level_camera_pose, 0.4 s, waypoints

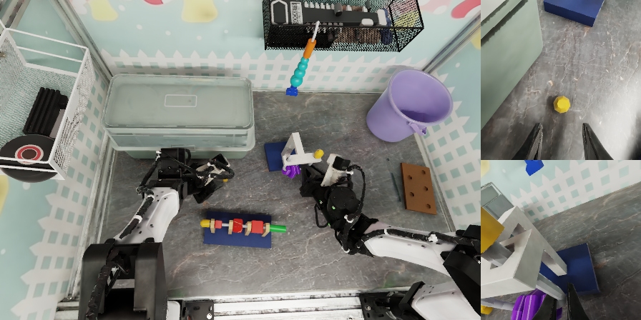R 246 656 271, -28 28 92, 89 43 14, 9. L -30 706 241, 59 71 38, 54 0 -84, 37. Camera 750, 6 91 40, 100 -7 0
R562664318472528592589543514009 L492676310559571538554500416037

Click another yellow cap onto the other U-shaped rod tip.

R561664318472528592589543514000 L498683314560571538553500415037
